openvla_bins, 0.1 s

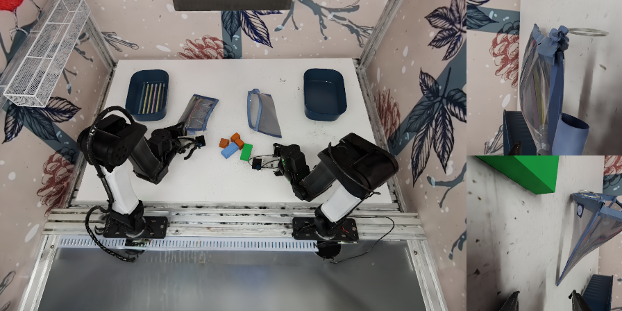R 158 -17 973, -23 -49 84, 1 -87 -50, 39. L -189 -106 998, 25 -66 71, 10 75 66, 26. Camera 882, -2 -47 -88

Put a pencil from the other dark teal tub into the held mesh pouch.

127 130 128 126 127 126 114 129 128 129 127 128 128 106
